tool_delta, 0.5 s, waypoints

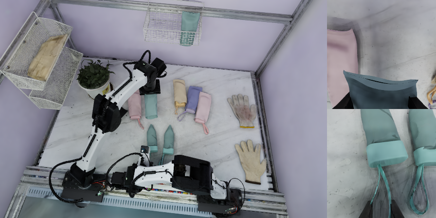R -48 961 238, 18 76 62, 98 -12 -14, 20. L -50 887 592, -3 97 23, 99 0 11, 54. Camera 991, 2 87 49, 100 -3 0

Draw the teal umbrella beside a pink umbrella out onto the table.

R492507497497492496516 L523504427495530506488
